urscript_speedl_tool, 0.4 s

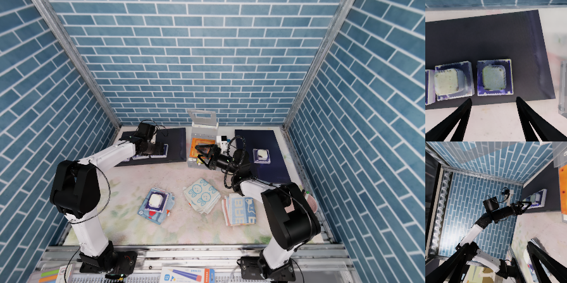R -52 561 407, -92 -7 39, 2 98 21, 93. L -305 706 528, -3 85 53, 100 2 3, 74. Camera 800, 1 77 64, 100 -1 0

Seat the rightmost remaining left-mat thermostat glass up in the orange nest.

speedl(in_tool([0.000, 0.000, 0.000, 0.00, 0.00, 0.00]), a=5) # right
rq_move(0) # right
speedl(in_tool([0.001, -0.001, 0.005, 0.01, 0.00, 0.00]), a=5) # left
rq_move(53) # left
